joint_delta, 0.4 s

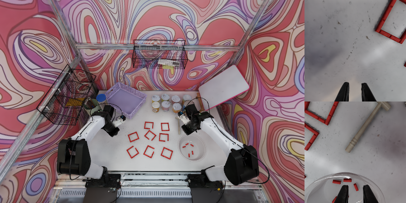R joints 18 83 63 -58 2 -15, 280 -220 124, 23 4 -97, 52 -85 9, 18. L joints -4 87 60 -58 5 37, 272 270 87, 8 -9 -99, -66 -75 1, 18. Camera -101 17 896, 63 0 -78, 0 -100 1

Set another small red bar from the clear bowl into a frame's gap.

R428383368518465315501 L581449513458504477501
